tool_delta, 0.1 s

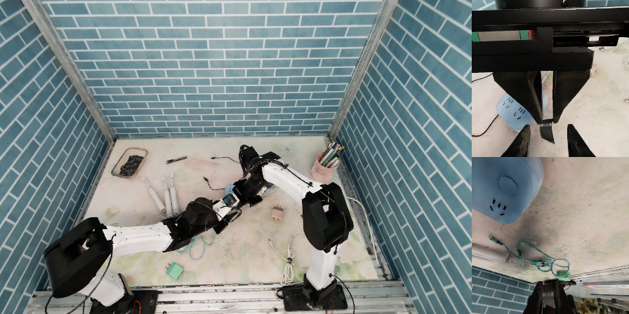R 4 770 417, -46 88 -15, 58 16 -80, 13. L -16 763 398, 66 47 58, 57 19 -80, 38. Camera 881, 0 76 65, 100 0 0

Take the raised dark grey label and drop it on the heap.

R500498498500500500487 L500500500500500500499
